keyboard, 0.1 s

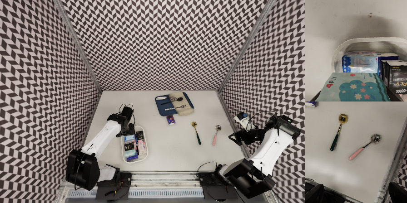R 463 652 298, -20 88 44, 92 2 38, 89. L -178 769 362, -6 98 20, 98 2 20, 63. Camera 885, -1 77 63, 100 1 0

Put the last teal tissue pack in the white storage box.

L> x11
